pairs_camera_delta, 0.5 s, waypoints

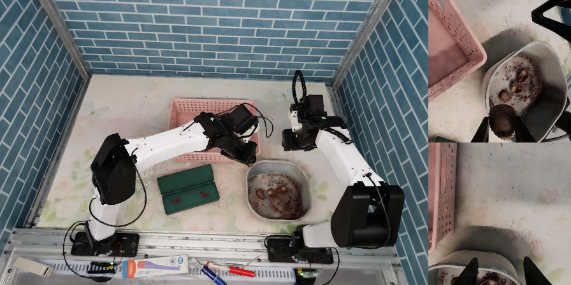R 262 2 877, -5 16 99, 100 -6 6, 48. L 114 51 827, 52 39 76, 75 22 -63, 28. Camera 877, 2 -53 -85

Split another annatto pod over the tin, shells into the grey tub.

R: position x=+21 y=-47 z=+17 rotation rx=+4.3 ry=+1.8 rz=+3.8 grip=+1 | L: position x=+105 y=+59 z=+3 rotation rx=+35.9 ry=+31.0 rz=+26.2 grip=-5
